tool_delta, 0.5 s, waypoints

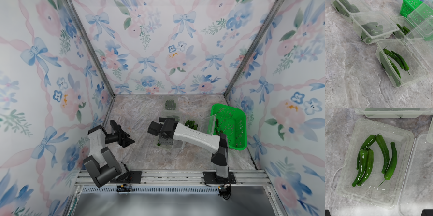R 16 730 289, 2 93 37, 100 1 -8, 34. L -219 758 331, 80 41 44, 59 -39 -71, 74. Camera 886, 0 78 62, 100 1 0

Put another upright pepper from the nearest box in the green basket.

R490487502497499500499 L500500500500500500500
